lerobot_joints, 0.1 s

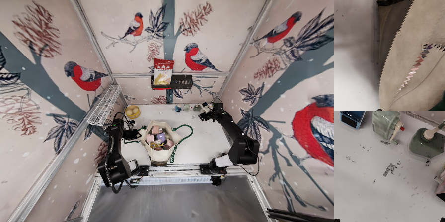R joints -3 85 68 -31 -14 -25, 410 -285 201, 66 22 -72, 41 -90 11, 88. L joints 21 70 58 -73 37 18, 220 280 174, 25 -53 -81, -5 -84 54, 10. Camera -120 59 884, 65 -1 -76, -2 -100 0
{"right_j1.pos": -2.8, "right_j2.pos": 84.5, "right_j3.pos": 68.3, "right_j4.pos": -30.8, "right_j5.pos": -14.3, "right_j6.pos": -24.7, "right_grip.pos": 96, "left_j1.pos": 20.6, "left_j2.pos": 70.3, "left_j3.pos": 57.9, "left_j4.pos": -73.1, "left_j5.pos": 36.7, "left_j6.pos": 18.1, "left_grip.pos": 11}

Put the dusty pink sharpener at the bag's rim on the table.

{"right_j1.pos": 5.1, "right_j2.pos": 81.6, "right_j3.pos": 78.3, "right_j4.pos": -43.3, "right_j5.pos": -18.7, "right_j6.pos": -30.5, "right_grip.pos": 97, "left_j1.pos": 20.6, "left_j2.pos": 70.3, "left_j3.pos": 57.9, "left_j4.pos": -73.1, "left_j5.pos": 36.7, "left_j6.pos": 18.1, "left_grip.pos": 5}
